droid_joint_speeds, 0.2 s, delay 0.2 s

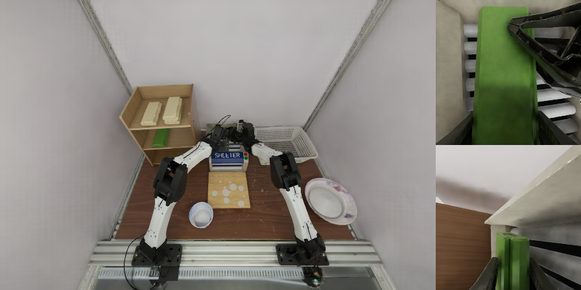R joints 19 149 117 17 -30 62, 637 4 116, 63 74 -24, 11 -39 -92, 30. L joints -31 131 109 -26 -11 -22, 540 32 101, 66 -16 -74, -11 -99 12, 70. Camera -42 39 795, 64 1 -77, 0 -100 -1

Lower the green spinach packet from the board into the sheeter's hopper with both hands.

[0.00, 0.00, 0.00, 0.00, 0.00, 0.00, 0.69, 0.00, 0.00, 0.00, 0.00, 0.00, 0.00, 0.30]
